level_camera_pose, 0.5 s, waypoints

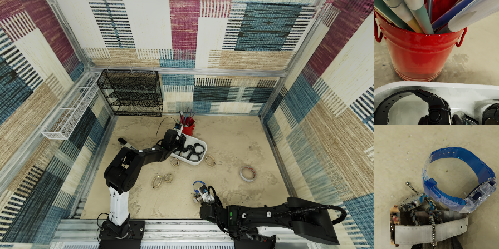R 104 869 187, -34 75 57, 85 -1 53, 26. L -15 817 533, 45 56 70, 89 -20 -41, 21. Camera 894, 1 78 62, 100 -2 0
R526717297466575557585499553026 L496704383545556570589480459021

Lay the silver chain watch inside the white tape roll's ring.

R525718297464576555584500554021 L495711382543558569590480461000
